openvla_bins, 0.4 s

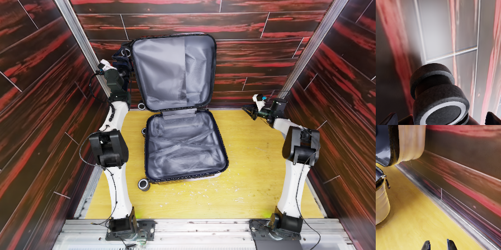R 352 -108 913, -78 -36 52, 61 -61 51, 16. L -300 -338 715, 3 -97 23, 6 -23 -97, 82. Camera 797, -1 -63 -78

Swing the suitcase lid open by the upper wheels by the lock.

128 128 128 128 128 128 42 129 165 123 127 128 129 225
